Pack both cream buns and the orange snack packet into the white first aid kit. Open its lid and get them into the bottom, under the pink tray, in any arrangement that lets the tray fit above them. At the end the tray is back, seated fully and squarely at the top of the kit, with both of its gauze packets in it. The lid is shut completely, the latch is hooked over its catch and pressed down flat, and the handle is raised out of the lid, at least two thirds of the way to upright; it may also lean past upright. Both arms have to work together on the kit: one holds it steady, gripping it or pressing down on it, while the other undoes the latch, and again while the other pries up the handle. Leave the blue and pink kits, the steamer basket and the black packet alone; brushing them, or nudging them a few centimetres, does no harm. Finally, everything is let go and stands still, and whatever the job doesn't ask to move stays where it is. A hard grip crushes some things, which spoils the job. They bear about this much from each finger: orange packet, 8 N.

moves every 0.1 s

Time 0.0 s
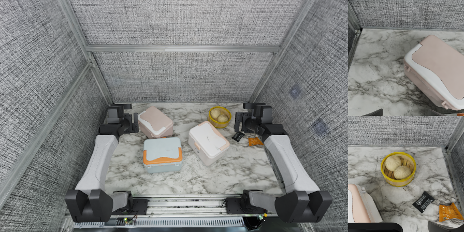C550 R593665369500567575600499500073 L441667370500568574600498501075

R490502506498497500493 L515502497501505500500
R480503513496494499493 L530503493501510499500
R475506517494492499500 L538506490501513499500
R473513517491492499491 L540513486499515499495
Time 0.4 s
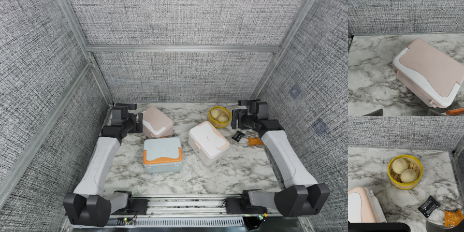C550 R588664373496568574600499507061 L449664369508564577600498492072

R473515516491492498488 L542519485497516499495
R473512516492492498500 L541521485497515499500
R473512516492492498488 L542520485498516499500
R473512516492492498483 L542519483498516499500
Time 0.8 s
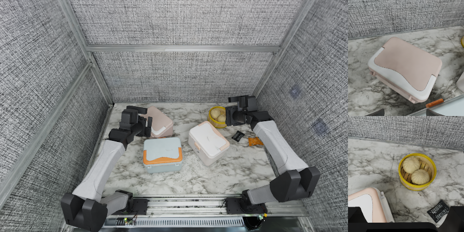C550 R579666379490573568599499515038 L463666366521562576597497475069

R474513516492492498500 L540519483497515500500
R472514515492492498489 L540519483497516500493
R471515516493491497484 L540519483498516500493
R472515515493491497500 L538520483498516500500
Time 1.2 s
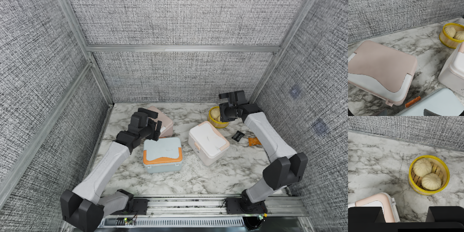C550 R570668385486577563597499523021 L477667363535560572591496459062

R472516514492490497491 L538521481497516501500
R472517514492490497486 L539521481498516501495
R471516514493490498500 L538522482498516501500
R470518513493489498496 L538525481497516502495
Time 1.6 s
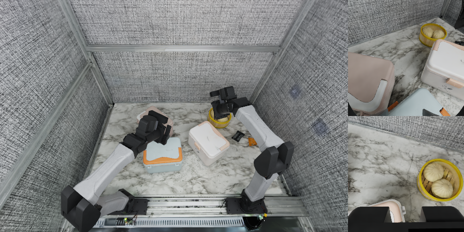C550 R561670390483580557595499531005 L491667358548556568583496444057

R469518513493489498491 L539527480496516503500
R469519513493489498500 L538529481496516503500
R468520513493488498500 L537530480497516504500
R468521512493488498500 L537531479497517504500
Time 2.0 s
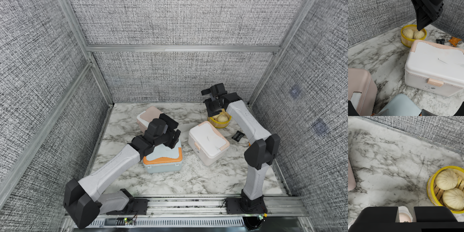C550 R552672395479583551592499539000 L504668354559553561573497431054

R469521511493489498500 L535530478497516504500
R479518506494491499500 L535532477497516504500
R488515502496494499500 L534533477498516504500
R495513499497496499500 L531533477498515504500
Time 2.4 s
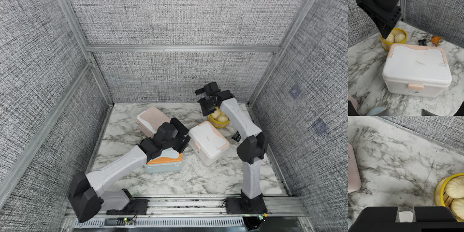C550 R546674397476585548589500545000 L517670348570550552561498420054

R497511499497497499500 L520532482497511505500
R497512499497497499500 L515531484497510505500
R496511499497497499500 L514530485497509505500
R497511499497497499500 L514530484497509505500
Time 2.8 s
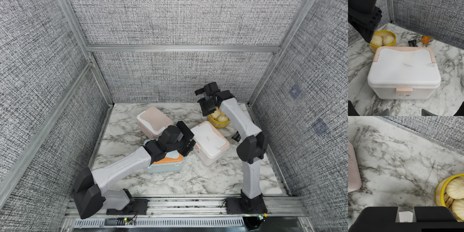C550 R546675398476585547589500546000 L523672345574548546553499415054

R497510499497498499500 L512531485497508505500
R498506499 L509530487497507505500
L507529488497506505500
R499498500 L506529488497506506500
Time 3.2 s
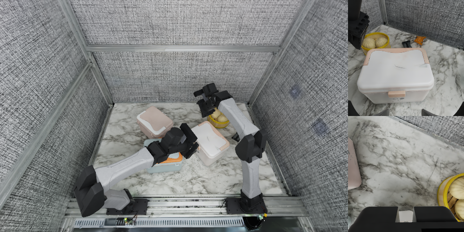C550 R545677397475586544588501547000 L527673343577547543549500413054

R500498500 L506529488497506506500
L506528489497506505500
L504527490497505505500
L501527491496504505500
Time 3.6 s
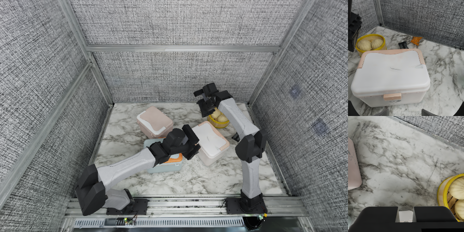C550 R545677397475586544588501547000 L529673341579546541546500411054

L500528492496503506500
L499527492496503506500
L499527493496503506500
L498526493496502506500
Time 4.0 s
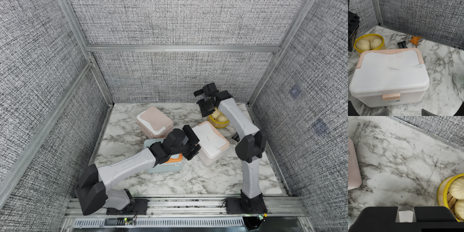C550 R545677397475586544588501547000 L529674341579547540545500411054

L498526493496502506500
L498522494497502505500
L499513496498501503500
L499505498
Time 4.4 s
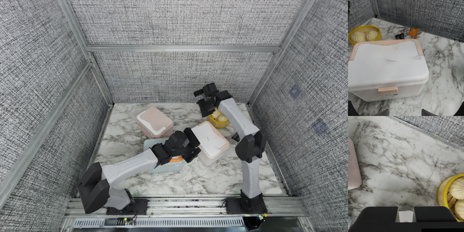C550 R545677397475586544588501547000 L529680340577552537544500410054

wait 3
R502509506
R504517513
R504528513
R504538508
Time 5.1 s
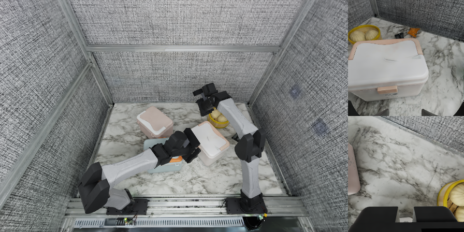C550 R544679401474584548588500548000 L529680339577552537543500410054

R510539498496501498500
R514536491495501498500
R518522483497501499500
R521506480
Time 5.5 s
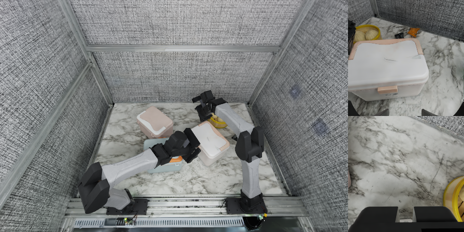C550 R545692399476586544588501548000 L529680339577552537543500410054

R523492476
R524492474
R522493476
R522495475
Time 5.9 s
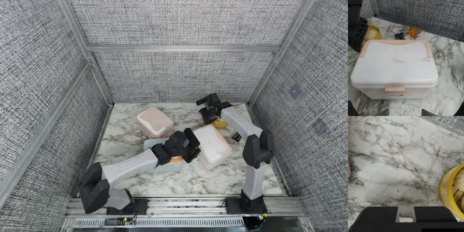C550 R551691393476586545588500547000 L529680339577552537543500410054

R522496475
R522496474
R517497481
R512498487
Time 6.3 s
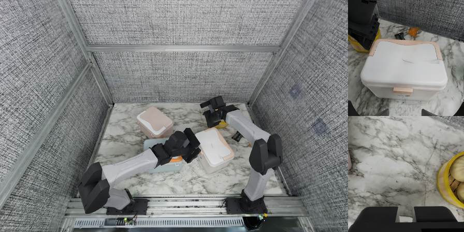C550 R555690387475586545588501547000 L529680339577552537543500410054

R509489491
R509479489
R513468481501498501500
R516458479504497502500
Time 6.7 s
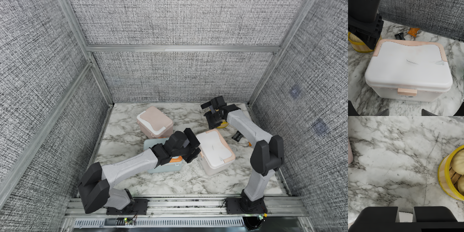C550 R557687382476588540588502548000 L529680339577552537543500410054

R514459484506497503500
R516467479508493505500 L505503502
R519480472508488505500 L510507504
R522489464506486505500 L513510506
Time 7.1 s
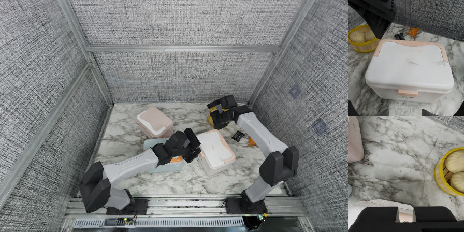C550 R562678375470584544584502554000 L530681340577552537543500410054

R522494461506484505500 L515511507
R520496460506482505500 L516509508
R518497460506482505500 L517505508
R518496459507481506500 L518503509
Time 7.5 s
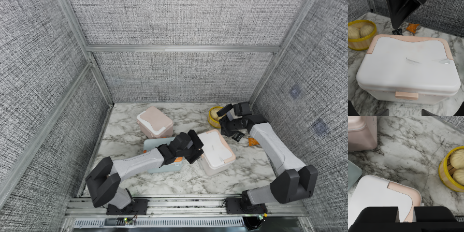C550 R569676363459580543576503565000 L533687340576554535542499409054

R517498458507481506500 L519500510502500497500
R516499461506482506500 L520497511502499497500
R509500473505485504500 L517493510502499497500
R506501478505487504500 L514489509502499497500
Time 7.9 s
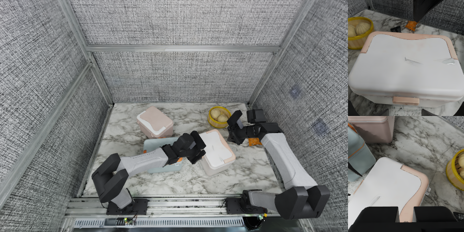C550 R574674353449576540565504576000 L536691341576555534541499409054

R506502478505488503500 L511486508503499496500
R508503477504490503500 L510486508503499496500
R506501481505491503500 L509487507502499496500
R505502485504493502500 L508488507502499497500
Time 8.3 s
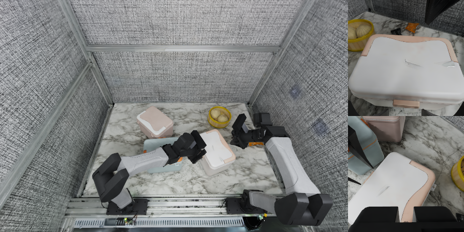C550 R576673348443573538559503581000 L537690342577554534541499409054

R504503486503494502500 L507490506502499497500
R505504486502495502500 L505494504
R505504486502495502500 L502499502
R504504487503495502500 L500500500
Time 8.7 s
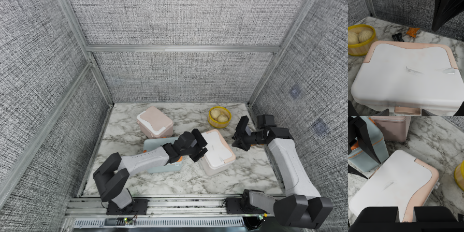C550 R577673345440572536555503584000 L539688344578552536542500409054

R503504489503496501500 L500500500
R502504491502497501500
R502505493
R502505494
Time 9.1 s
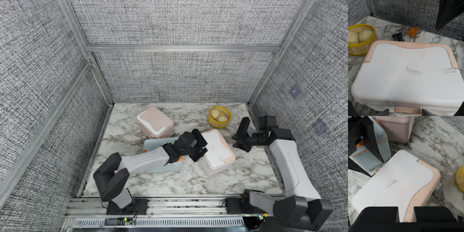C550 R578672344439571536552502585000 L539688344578552536542500409054

R501505494
R501506494
R501506494
R501504495
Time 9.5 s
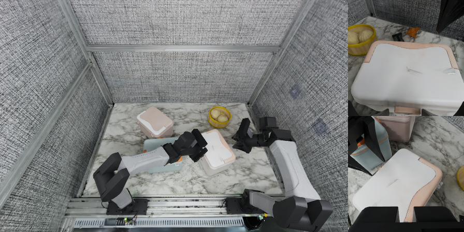C550 R578673343438570535552502585000 L539688344578552536542500409054

R501502497
hold
hold
hold
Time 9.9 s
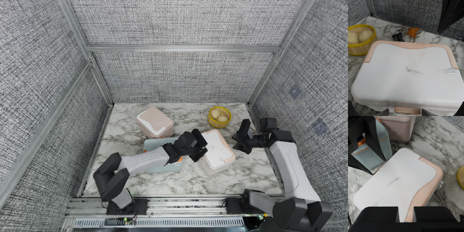C550 R578674342438570536552502585000 L539688344578552536542500409054

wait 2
R498507497500499500500
R496515493500497500500
R494519491500496500500 L500507498500503500520
R493518492501495500500 L500514497500506500520
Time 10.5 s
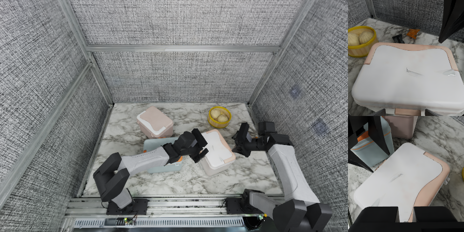C550 R578679340438570534551503586000 L540687344579550536542500409070

R494512494501496500500 L498518496499507502508
R496510496501496500500 L496526495498506504500
R498508498 L496529495498505504500
R499508499 L495529496498503504500
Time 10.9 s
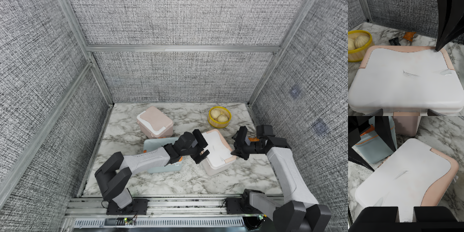C550 R577682338437570533548503587000 L542688344581547534538500407074

R500506499 L494528496497503505500
R500508498 L493528496497502506500
R501511497 L492528496497502506500
R501514496 L492528496497502506500
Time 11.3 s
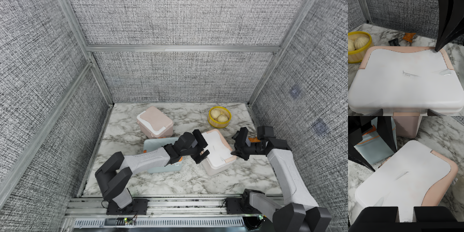C550 R577682338436568535547500588000 L542688344582547533538501407074

R502515496497500499500 L492528497497502506500
R502515496496500499500 L492528496497502506500
R502515496494500498500 L492528496496502506500
R502515496494500498500 L492528496496502506500
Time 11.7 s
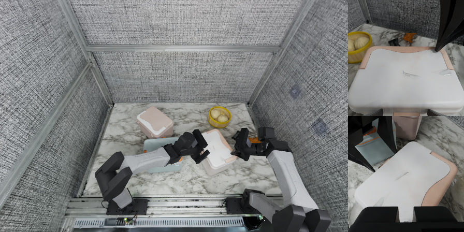C550 R577682338435567536547498588000 L542688344582546533538500407074

R502515496494500498500 L492528496497502506500
R502515496494500498500 L492528496497502506500
R502515496494500498500 L492528496496502506500
R502515496494500498500 L492528496496502506500
R502515496494500498500 L492528496497502506500
R502515496494500498500 L494528496496501506500
R502515496494500498500 L495529496496500506500
R502515496494500498500 L495529497496500506500
R502515496494500498500 L494529498497500506500
R502515496494500498500 L494529497496500506500
R502515496493501498500 L493529497496500506500
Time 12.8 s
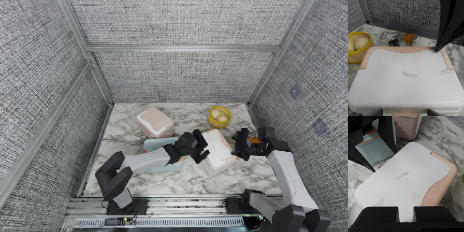C550 R577682338435567536547498588000 L542688344582546534538501407074

R502515495493501498500 L493528497496500506500
R502515495493501498500 L493528496496500506500
R502515495493501498500 L493528496496500506500
R502515495493501498500 L493529496496500506500
R502515495493501498500 L494529497496500506494
R502515495493501498500 L496530497496500506494
R502515495493501498500 L495530498496500506488
R502515495493501498500 L494529498496500507490
